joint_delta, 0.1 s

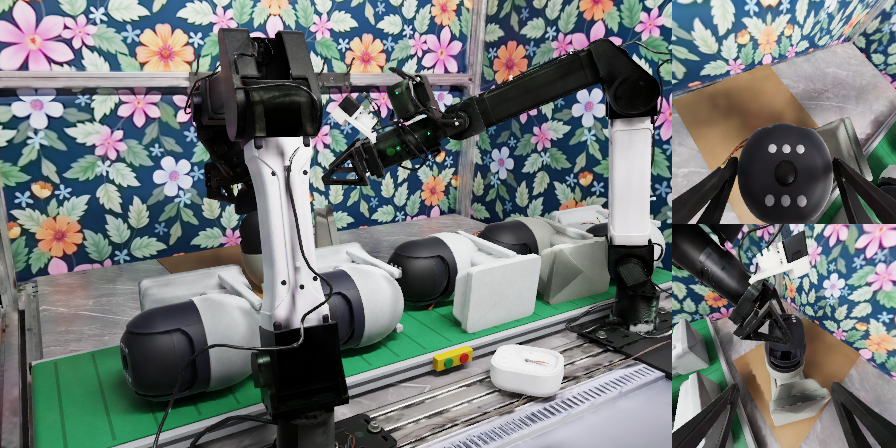R joints 38 96 72 1 -13 -8, 395 28 232, 58 71 -40, 78 -62 3, 95. L joints -9 108 93 -33 29 11, 483 140 193, 49 -57 -67, -59 -78 23, 94. Camera -436 544 411, 81 -51 -27, -53 -85 1

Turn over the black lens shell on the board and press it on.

R500500500500500500501 L500502500499497500489
